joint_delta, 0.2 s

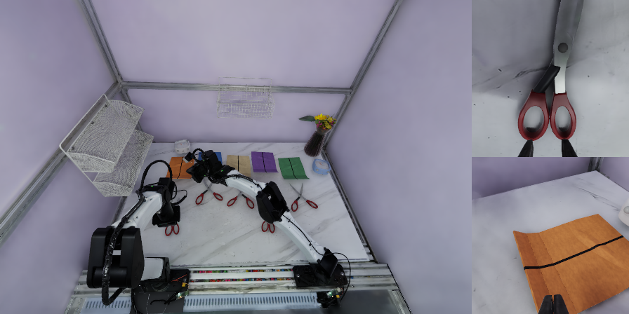R joints 46 159 141 -10 -18 -10, 463 253 77, 35 82 -45, 92 -40 0, 0. L joints -1 77 46 -60 -1 -10, 200 300 51, -1 1 -100, 15 -99 -1, 24. Camera -146 67 867, 67 -5 -74, -4 -100 4

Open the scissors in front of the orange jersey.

R500499496499500498500 L500500500500501500500
